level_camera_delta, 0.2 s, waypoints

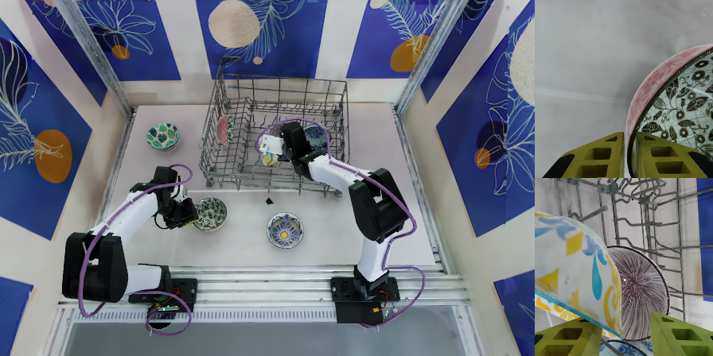R 44 810 633, -24 55 80, 17 -79 59, 29. L -254 901 372, 31 94 10, 89 -33 32, 5. Camera 960, -1 86 51, 100 1 0

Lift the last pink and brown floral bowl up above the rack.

R510506498498501499501 L500450500503500499495
